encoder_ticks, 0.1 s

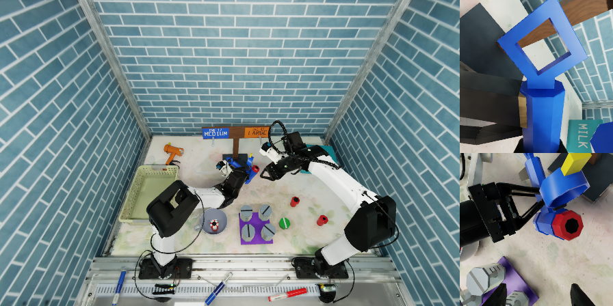R joints 21 92 82 -53 -25 -15, 330 -101 205, 23 54 -81, 70 -67 -25, 55. L joints -46 108 55 27 -26 -76, 401 -4 122, 88 -28 -39, 20 -52 83, 23. Camera -128 61 883, 64 -1 -77, 0 -100 1
2288,3091,2980,1441,1769,1883,55,1525,3274,2678,2354,1752,1183,23

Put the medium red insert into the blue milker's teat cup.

2288,3091,2980,1441,1769,1883,56,1525,3273,2680,2347,1750,1184,0
